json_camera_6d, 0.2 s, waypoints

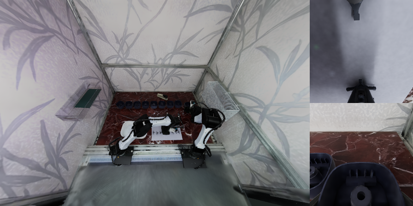R 389 35 1002, -4 -54 84, 100 -1 4, 84. L 84 289 856, -17 62 76, 4 78 -63, 10. Camera 867, 2 -63 -78
{"right": {"position": [0.389, 0.035, 1.002], "rotation": [0.011, -0.839, -0.544, 0.999, -0.012, 0.038], "gripper": 0.084}, "left": {"position": [0.084, 0.289, 0.856], "rotation": [0.984, 0.080, 0.159, 0.038, 0.779, -0.626], "gripper": 0.010}}

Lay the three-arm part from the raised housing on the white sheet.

{"right": {"position": [0.389, 0.035, 1.002], "rotation": [0.011, -0.839, -0.544, 0.999, -0.012, 0.038], "gripper": 0.078}, "left": {"position": [0.084, 0.289, 0.852], "rotation": [0.984, 0.080, 0.157, 0.038, 0.774, -0.632], "gripper": 0.003}}
